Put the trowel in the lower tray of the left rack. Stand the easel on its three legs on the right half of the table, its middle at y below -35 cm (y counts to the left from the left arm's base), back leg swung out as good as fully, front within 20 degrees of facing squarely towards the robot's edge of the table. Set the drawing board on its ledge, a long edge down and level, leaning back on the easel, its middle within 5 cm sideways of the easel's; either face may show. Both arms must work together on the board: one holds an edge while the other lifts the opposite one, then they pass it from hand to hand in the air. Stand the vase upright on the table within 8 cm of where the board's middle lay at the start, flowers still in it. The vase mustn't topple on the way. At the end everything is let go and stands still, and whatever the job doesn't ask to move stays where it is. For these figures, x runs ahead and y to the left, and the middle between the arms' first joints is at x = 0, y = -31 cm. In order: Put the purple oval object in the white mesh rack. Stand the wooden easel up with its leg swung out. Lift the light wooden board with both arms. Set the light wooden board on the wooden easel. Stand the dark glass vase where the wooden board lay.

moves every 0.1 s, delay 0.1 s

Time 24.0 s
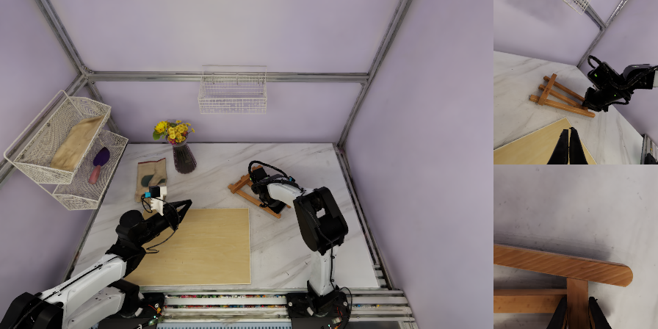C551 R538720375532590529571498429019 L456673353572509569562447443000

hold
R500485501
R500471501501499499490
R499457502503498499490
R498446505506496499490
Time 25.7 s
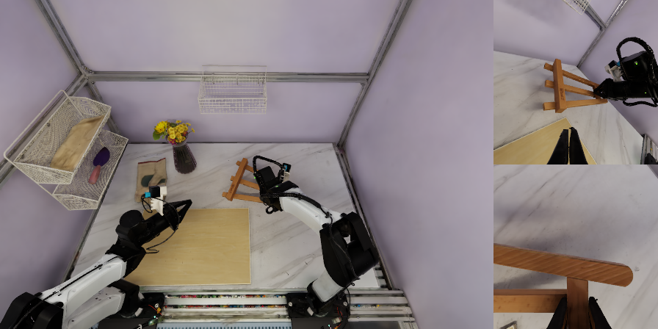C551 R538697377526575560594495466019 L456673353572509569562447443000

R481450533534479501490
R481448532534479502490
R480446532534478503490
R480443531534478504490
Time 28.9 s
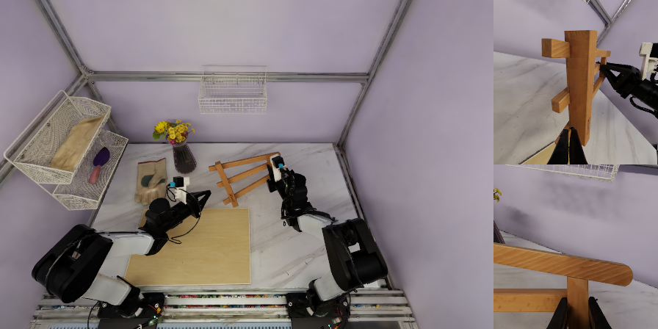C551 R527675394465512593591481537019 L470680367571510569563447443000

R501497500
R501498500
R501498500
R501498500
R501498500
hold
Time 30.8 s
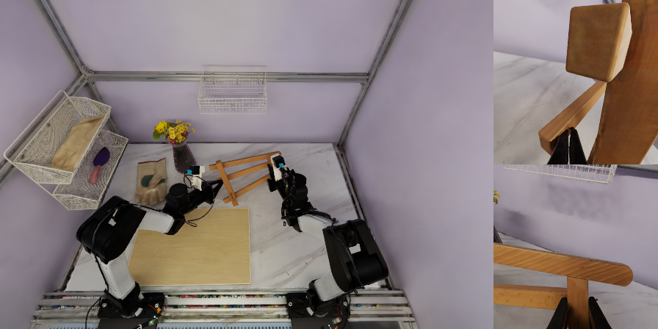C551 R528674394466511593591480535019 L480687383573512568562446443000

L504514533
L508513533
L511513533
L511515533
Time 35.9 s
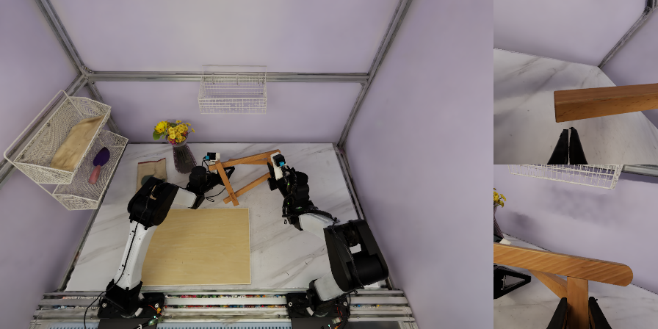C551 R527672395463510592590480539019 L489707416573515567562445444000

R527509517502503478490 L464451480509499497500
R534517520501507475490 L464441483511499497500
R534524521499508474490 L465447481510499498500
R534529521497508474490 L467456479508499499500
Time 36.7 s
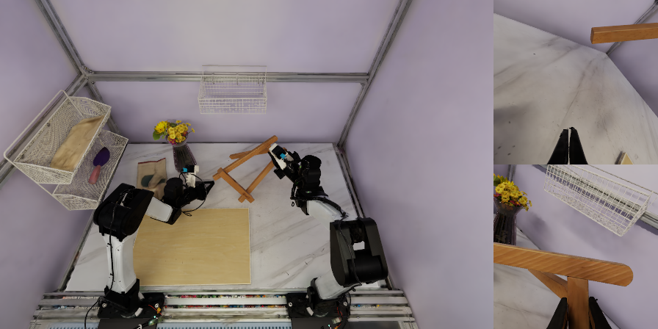C551 R527660400442506582569450553019 L466707395569528567568443454000

R535535522496508473490 L465480475497498506500
R535535522496508474490 L465484474496498507500
R535536523496508474490 L465487473495498507500
R535536522496508474490 L465491472493498508500
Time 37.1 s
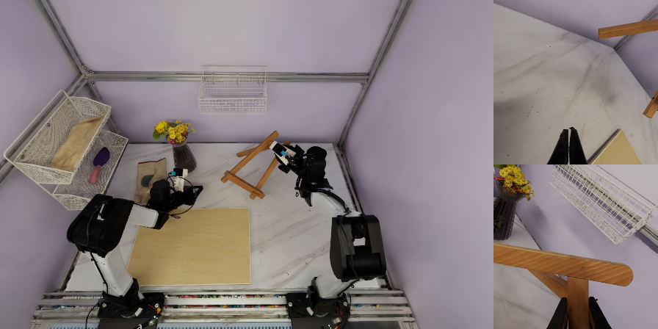C551 R529658403439510579557436552019 L456704386565537567573445460000

R535536522495508474490 L465493471492498508500
R535536522495508473490 L465494470492498508500
R535537522495508473490 L465496468491498508500
R535539521495508473490 L466498467491498508500
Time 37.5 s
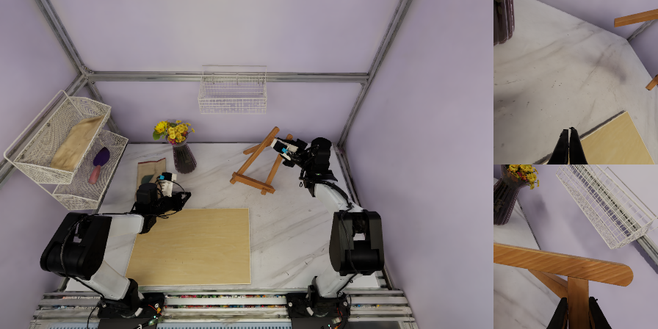C551 R532655407437514576543425550019 L445704378558548566579448468000

R536541520495507473490 L466499466490498508500
R536541520494507473490 L466499465490498508500
R536540520494507473490 L467500465490499508500
R535541519495507473490 L467501463489499507500
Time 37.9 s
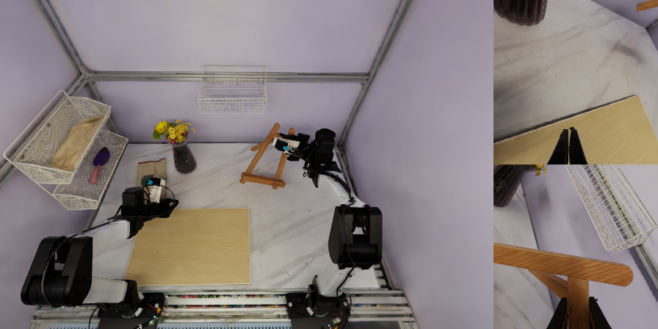C551 R535654411436519574528416546019 L433704369550560563585453476000

R535543518495506473490 L467502462489499507500
R535545517494506473490 L468501462489499507500
R535552516493506474490 L469499463490499508500
R535557515493506474490 L469497464490500508500
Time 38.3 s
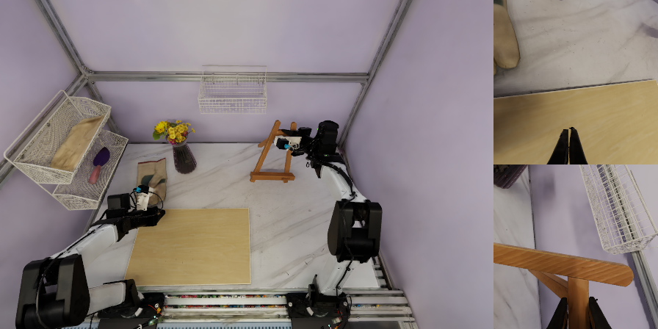C551 R537653415435524572513410542019 L422707359543571556589458486000

R534561514493506475490 L469494466491499508500
R532563511492507478490 L466492468492499509500
R531561508492509482490 L466491468492499510500
R529558506492509484490 L466492469492499510500
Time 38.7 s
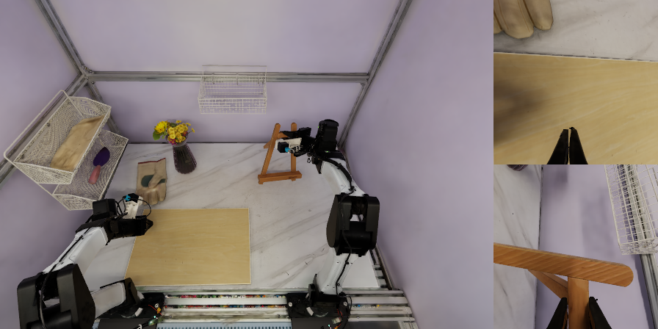C551 R539659418436530571500408539019 L412709348536580548592462494000

R528557505492510486490 L467493469492499510500
R528558505491510487490 L469493470493500509500
R528557505491511487490 L473492474494500509500
R528554505491511488490 L477491478496501508500
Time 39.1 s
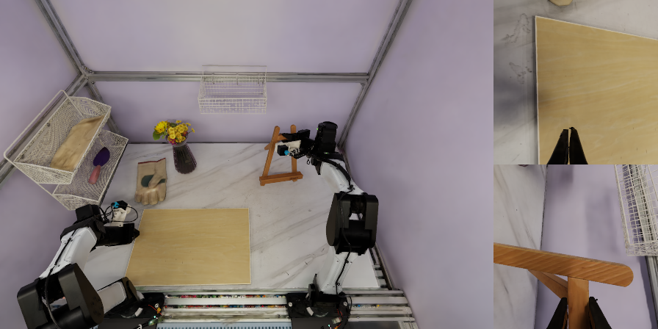C551 R539662418436531570497408538019 L402710339528587540595469500000

R528550505492511488490 L484490485498501506500
R529548505491511488490 L485489488499500505500
R529547505491511488490 L487489491499500505500
R528547504491511488490 L487489493500499505500
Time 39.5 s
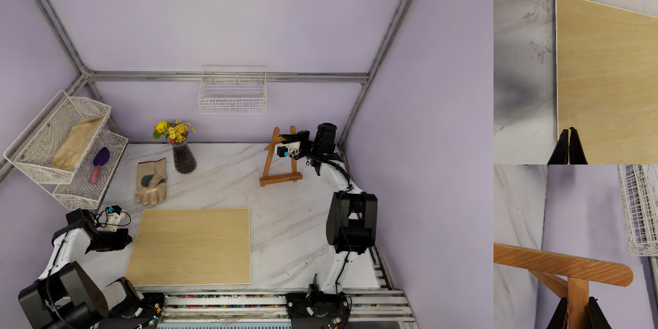C551 R539663419436531570496408538019 L397711334524590535596473501000

R528547504491511488490 L488489494500499505500
R528547504491511489490 L488489494500499504500
R526543504491511489490 L488489495500499504500
R522534503492510490490 L488489495500499504500
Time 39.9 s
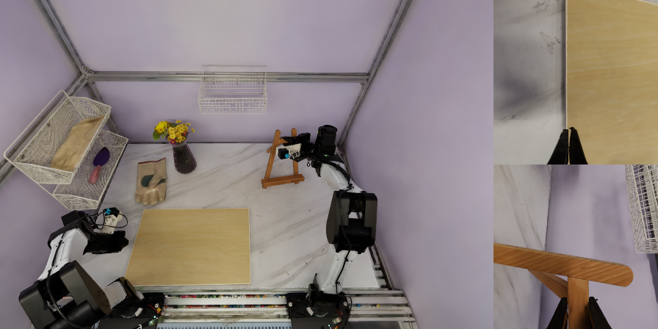C551 R542668419438534570495409540019 L394711332522592532597476502000

R515521502495508492490 L490490496500499503500
R511512502496507494490 L492490497501498503500
R509511501496506496490 L494490499
R507509500496505497490 L495490500502499502500
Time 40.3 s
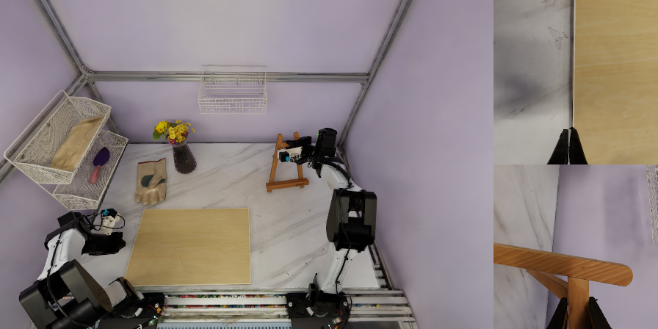C551 R545673419442539572491410542019 L393711330520593531598478502000

R504507499496504499490 L496489501502499502500
R503507498496503500490 L496489501502498501500
R502507498496502500490 L496489501502498501500
R502506498496502500490 L496490502502498501500
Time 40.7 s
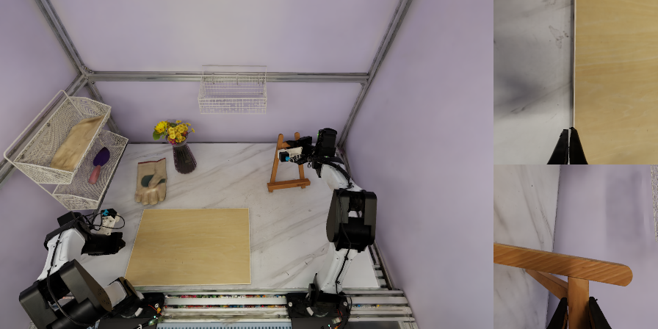C551 R546673420445540573490410542018 L392710330520593531598478502000

R502506498496502500490 L498493501
R501505498497502500490 L500496501
R501505498497501500490
R501505498497501501490
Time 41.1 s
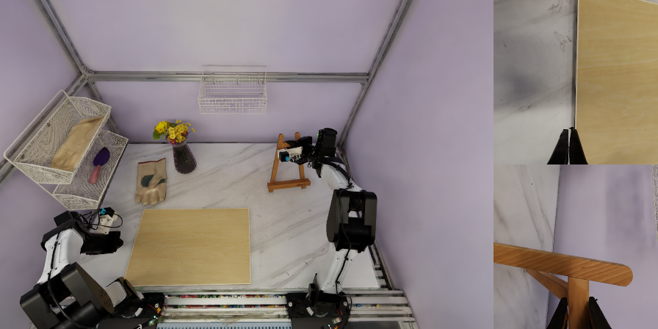C551 R546673420445541573490410543018 L392708330519593532598479503000

R501505498
R500505498
R500505498
R500505498
R500505498
R499505498
R499505498
R500505498
R499505498
R499505498
R499505498
R499505499
R499504499
R499504499
R499504499498500500540
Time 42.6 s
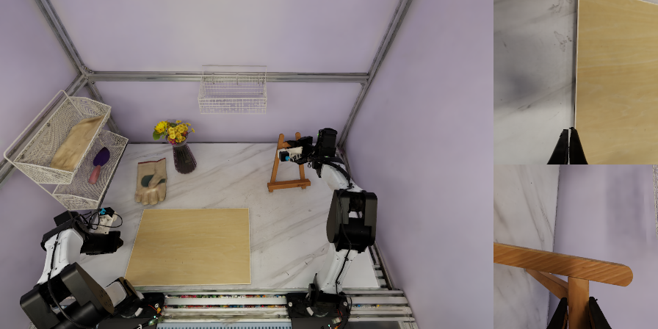C551 R546673420446541574491410543018 L392708330519593532598479503000

R499504499498500500540
R499499501502499499531
R499488507508498499506
R499487508508498499500
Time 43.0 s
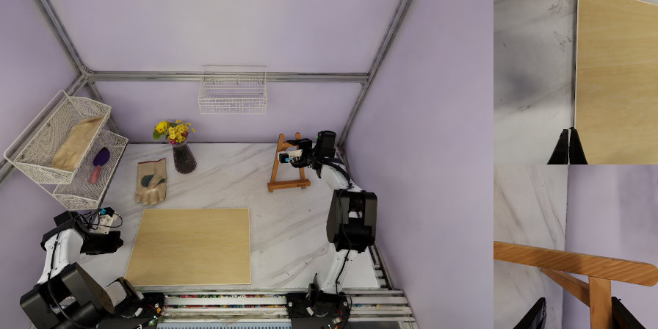C551 R547678417447547571493415552061 L392708330519593532598479503000

R499487508508498498500
R499487508508498498500
R499487507508498499500
R499487507508498499500
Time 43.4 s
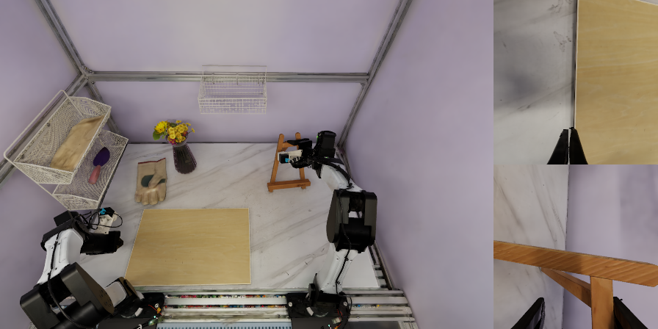C551 R547678417447547571493415552062 L392708330519593532598479503000

R499486506507498499500
R499486504506498499500
R499487503505499500500
R498488502504499500500
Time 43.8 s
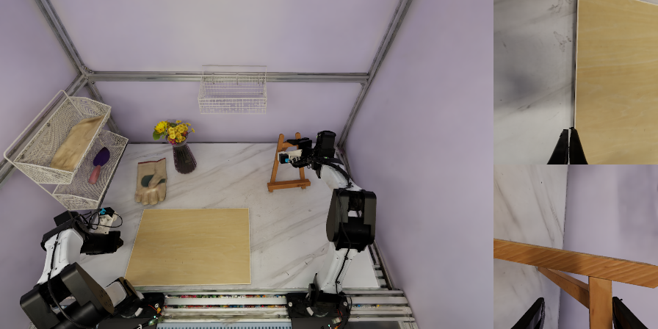C551 R547678419447546572491413549062 L392708330519593532598479503000

R498489502503499501500
R499491501
R499493500
R499497499
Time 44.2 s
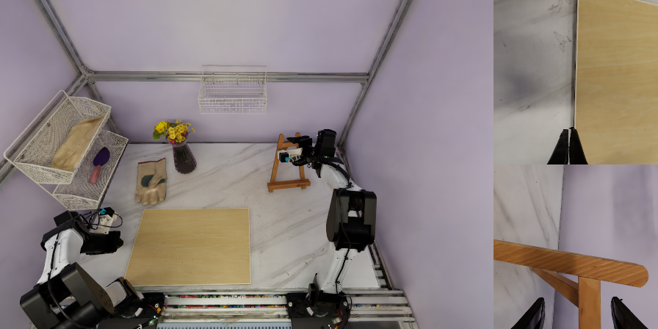C551 R547676420447543573491412546062 L392708330519593532598479503000

R499499498
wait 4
R505496492
R510492486
R517487475
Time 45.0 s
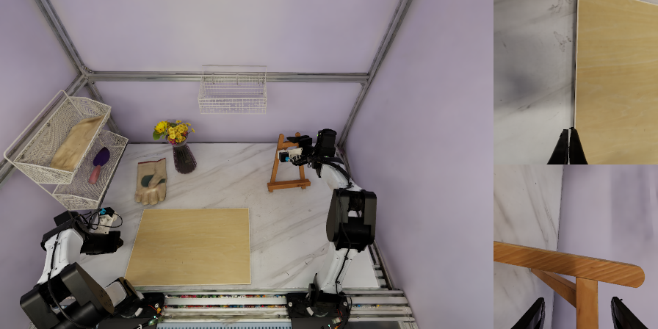C551 R547675419446543573491412546062 L392708330519593532598479503000

R523483467
R520485467
R513493462495502501500
R506503456489505503500
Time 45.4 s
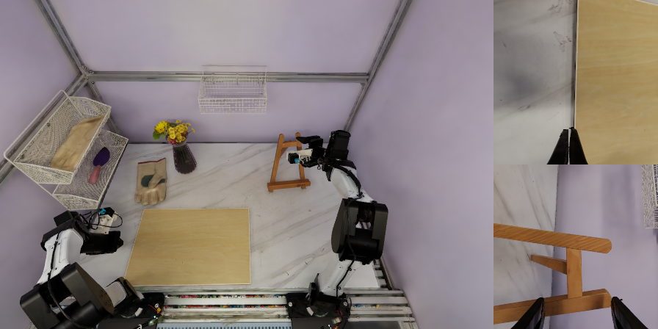C551 R554667412448541575493410544062 L392708330519593532598479503000

R502509464488505503500
R497513468485509505500
R493520471482513506500
R490529468478517507500
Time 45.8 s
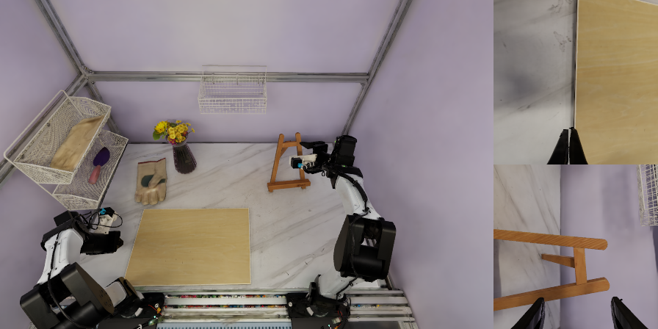C551 R555666401450544575499413550062 L392708330519593532598479503000

R486529468476519507500
R487527470477520507500
R490528471476522508500
R491530470476523508500
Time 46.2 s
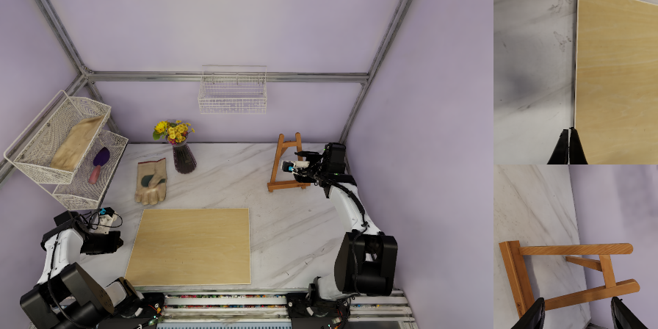C551 R549670394455553572511423563062 L392708330519593532598479503000

R491531470475523507500
R491531469475523507500
R492530468475523507500
R492531467475523507500
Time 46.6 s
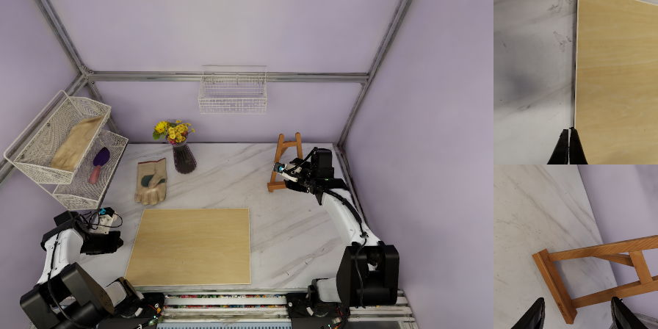C551 R542676385463565567531441574062 L392708330519593532598479503000

R492531466476523506500
R492530466476522506500
R492530466476522506500
R493529466476523506500
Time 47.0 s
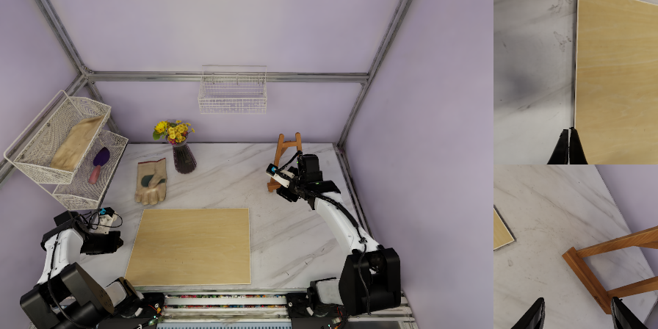C551 R537682377469575558549460577062 L392708330519593532598479503000

R492528465476523506500
R492528464476522505500
R492528464477522505500
R491528465477522505500
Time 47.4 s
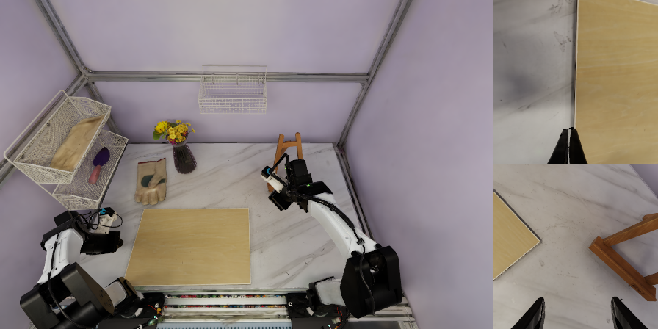C551 R531687368472583548565480573062 L392708330519593532598479503000

R491529465476522505500
R491529465476522504500
R491531464475521504500
R491532464475521504500
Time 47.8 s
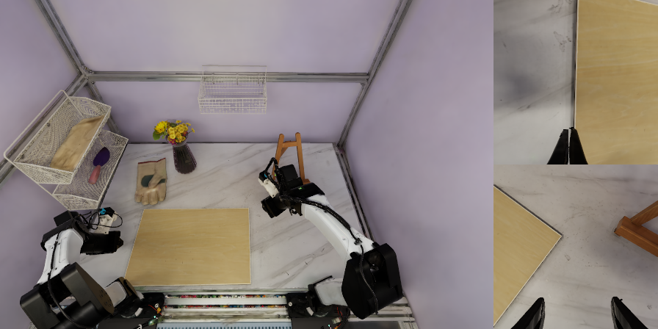C551 R526691361472588539577497563062 L392708330519593532598479503000

R491532463474521504500
R489531463474520504500
R487530463474519505500
R487530462475519505500
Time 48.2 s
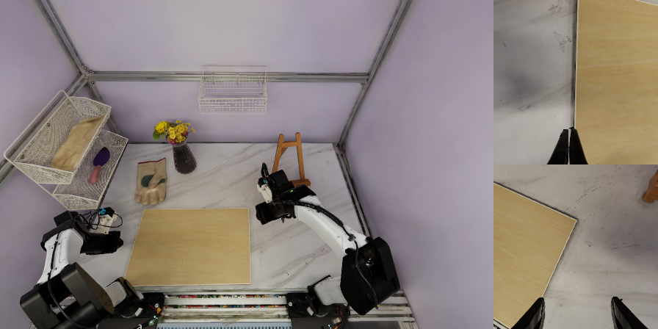C551 R521697352470592524588517544062 L392708330519593532598479503000

R488529463476518505500
R493523471481514502500
R494520475483512502500
R495518478485511501500
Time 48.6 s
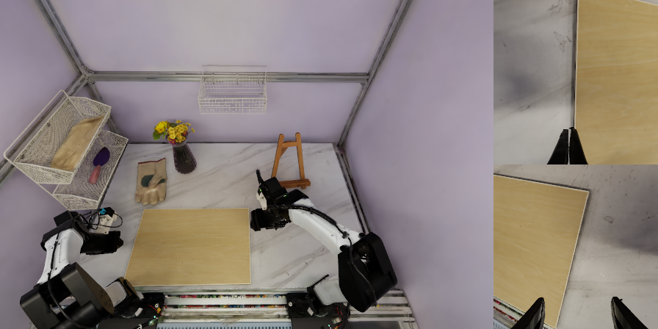C551 R516703344466593513592530526062 L392708330519593532598479503000

R495519477485509501500
R496518480487508500500
R498515484490506499500
R498514486491505499500
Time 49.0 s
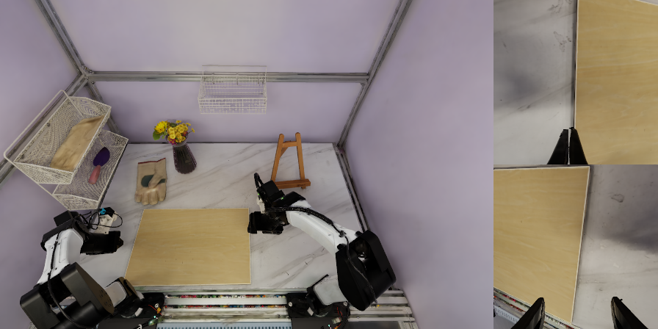C551 R514705340464593506593535514062 L392708330519593532598479503000

R499514486492504499500
R499515486491504499500
R499516485491504499500
R499514487492503499500
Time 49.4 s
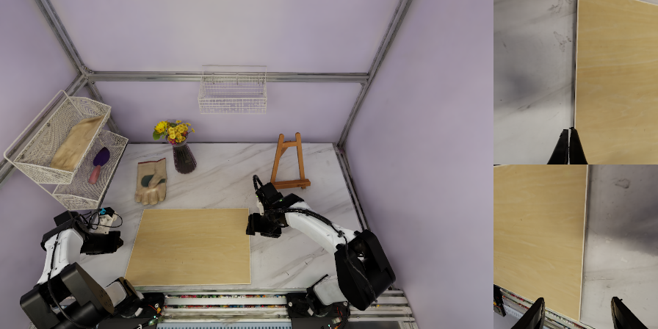C551 R512706337461592503592538506062 L392708330519593532598479503000

R500513488494501498500
R502511490495500497500
R503511492496499497500
R504511492496499496500
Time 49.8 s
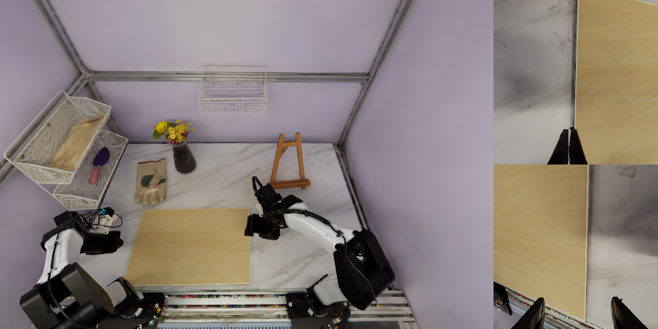C551 R511707336460592502592540503062 L392708330519593532598479503000

R505511492496499496500
R505511492496499496500
R505510493497499497500
R504506494498499497500
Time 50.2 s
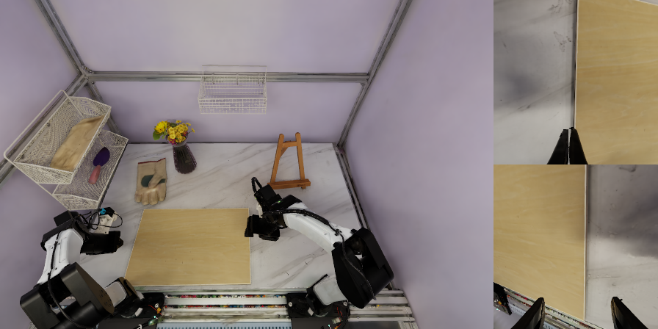C551 R511708335461592500592539502062 L392708330519593532598479503000

R503503497
R502501499
R502501500
hold
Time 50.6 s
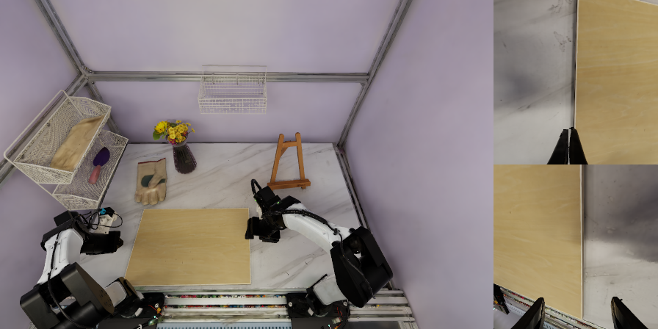C551 R512710334462593498593538502062 L392708330519593532598479503000

hold
hold
hold
hold
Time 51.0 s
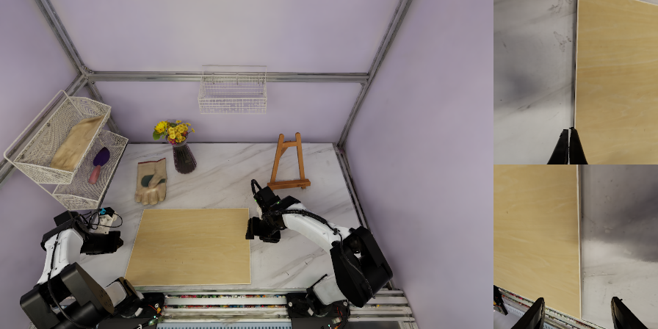C551 R512710334463593498593537502062 L392708330519593532598479503000

hold
R498507502500500501460 L501508503500500503500
R496514502500500501460 L503516507500501505500
R495523503500500501460 L504525510500500507500
R494526504501500501476 L503530508499499508500
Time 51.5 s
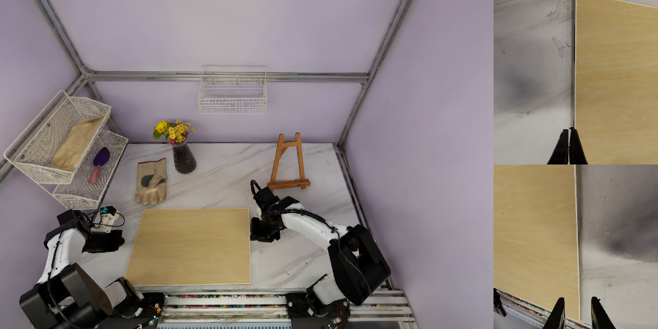C551 R512711334464593498593537501024 L392709332518593534598481502000

R494519505502500502488 L499524506499497507500
R493515506503500502500 L496522505499497506500
R494513506503501503500 L495520504499497506500
R495512505502501502500 L496519501498497504500
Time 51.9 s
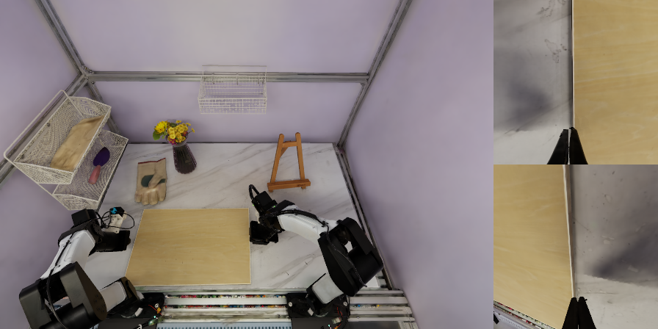C551 R511719334464593496593536502000 L394716335513593534599486500000

R497512503 L497518499498498503500
R497510504 L497516498499498503500
R498509503 L498516497498498502500
R498509502 L499516495498499502500
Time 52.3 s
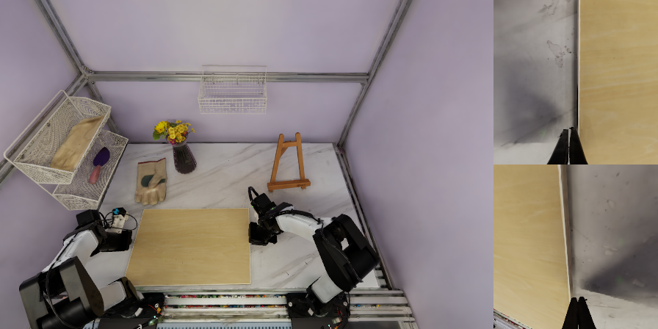C551 R511722334464593497593536502000 L394719336511593534599488501000

R498509502 L499516496498499502500
R498508502 L500514495498499502500
R499508501 L500513495497499501500
R499507501 L499513495
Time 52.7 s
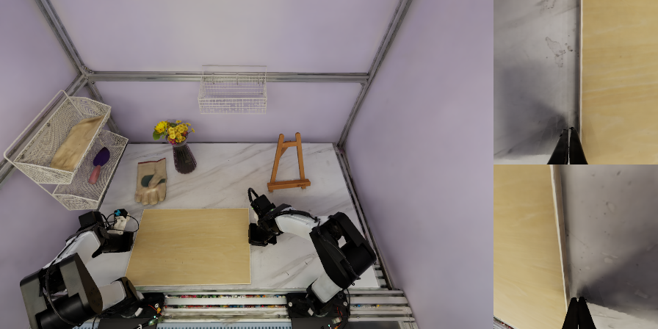C551 R511725335464593497593536503000 L394722336510593534599489501000

R499505501 L500512494497499501500
R499503501 L500510493
R499502501 L500508493
R499502501 L500508493
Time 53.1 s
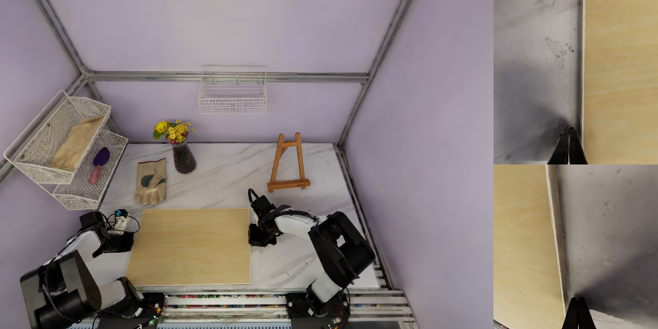C551 R510725335464593497593537503000 L393723336510593534599489501000

R499502501 L500508493
R500503500 L501508493497499501500
R501502499 L501507494
R501502498 L500505496
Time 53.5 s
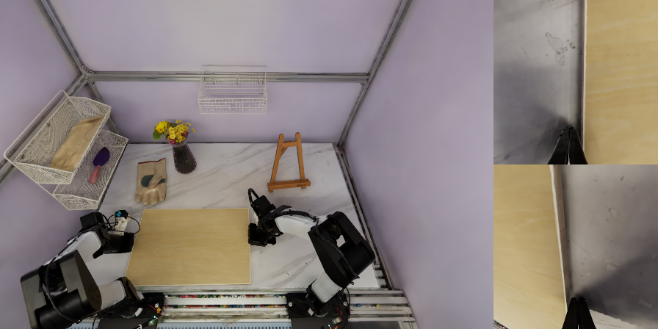C551 R510725335462593499593538503000 L393724336510594534599489502000

R502502498 L501504495
R502502498 L501504495
R498501498 L505504495
R495501499500499501500 L508503495498500499500
R494500499 L509503494
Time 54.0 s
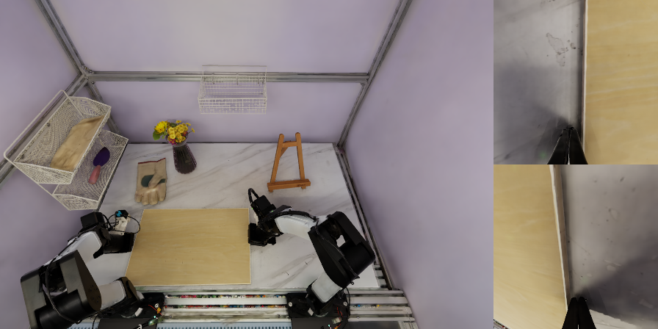C551 R510725335462593499593538502000 L393724336509594534599490502000

R494499499 L509503493498500497500
R495499499500499501500 L510503492497501496500
R495498500500499502500 L511504492497501495500
R493497500 L512504492497501495500
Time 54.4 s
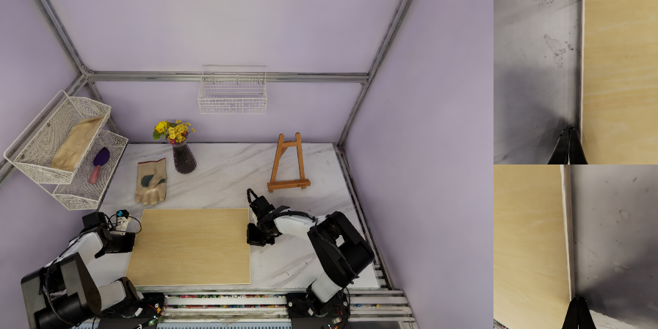C551 R509725336461592499592539503000 L394724336508594534600491502000

R492497501500499503500 L513504491497501494500
R490496501500498504500 L514504491497502493500
R491496501500498504500 L514504490497502493500
R492496501500499504500 L513504490497502494500
R492496501500499503500 L513504490497501494500
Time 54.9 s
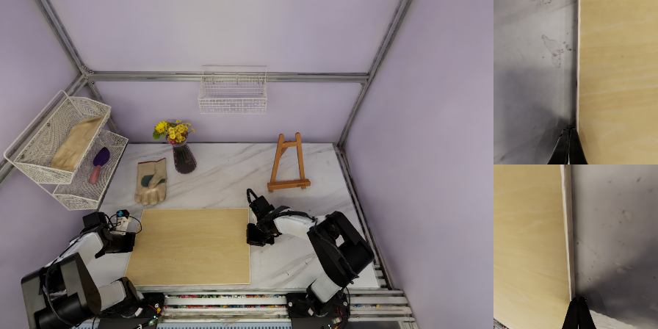C551 R508725336461592499592539503000 L394724336508594534600490502000

R492496501500499503500 L513504490497501494500
R492496501500499503500 L513504490496502494500
R492496501500499503500 L513504490496501494500
R492496501500499503500 L513504490496501494500
R492496501500499503500 L512504491496501494500
R486493502501498506500 L516504489496502492500
R480491504502497508500 L520505487495503490500
R476488505502497510500 L523505486495503488500
R472486506503496512500 L527506484494504486500
R468483507504495514500 L531506482494504485500
R464480508504494516500 L534506481493505483500
R463476508505494517500 L534506481493505483500
R463472508505494519500 L534506481493504483500
R463468508505494520500 L534506481493504483500
R462464508505493522500 L534506481493504483500
R462460508505493523500 L534506481493504483500
R461456508505493525500 L534506481493504483500
R461452508505493526500 L534506481493504483500
R460449509506492528500 L534506481493504483500
R461445508506492530500 L534506481493504483500
R462442507506492532500 L534506481493504483500
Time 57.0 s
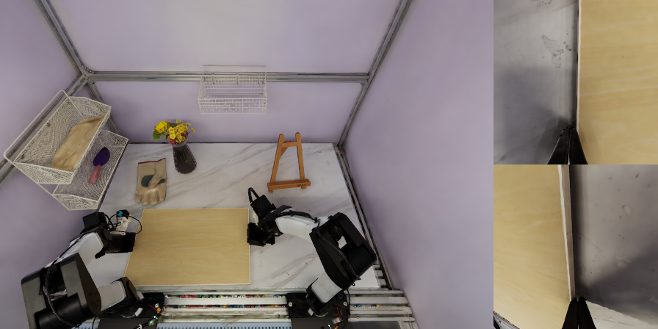C551 R508723335458591498591542501000 L394724336508593535600491502000

R462440506506491533500 L534506481493504483500
R463441504506490534500 L534506481493504483500
R464443501505489533500 L534506481493504483500
R465443498505489533500 L534506481493504483500
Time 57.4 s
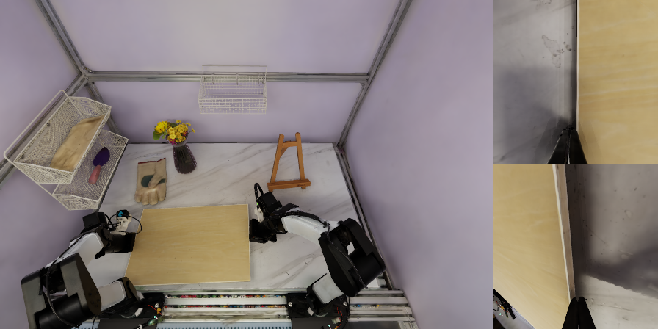C551 R508718336450586500586550500000 L394724336508593535600491502000

R466443497505489533500 L534506481493504483500
R466443496505489533500 L534506481493504483500
R467443495505488533500 L534506481493504483500
R468443494504488533500 L534506481493505483500
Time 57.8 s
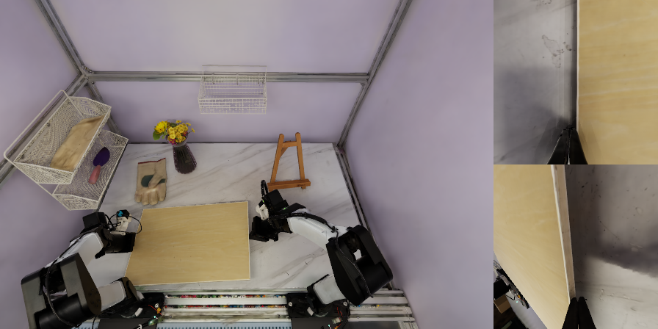C551 R507712336441580500580559499000 L394724336508593535600491502000

R469442493504488534500 L534506481493504483500
R469442492504488534500 L534506481493504483500
R470442491505488533500 L534506481493504483500
R471443491505488532500 L534506481493504483500
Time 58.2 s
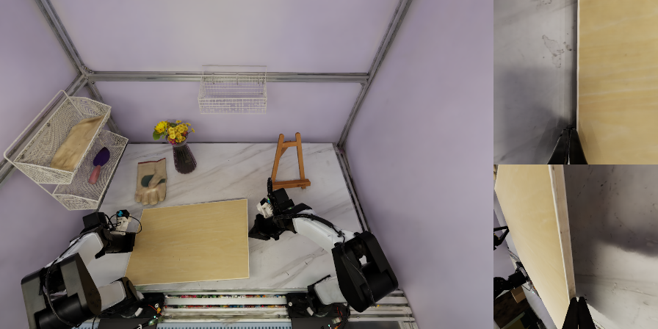C551 R506707336431572499572569498000 L394724336508593535600491502000

R471444490504489532500 L534506481493504483500
R472445490503489531500 L534506481493505483500
R472447490503489531500 L535506481493505482500
R473447490504490530500 L535506481493505482500
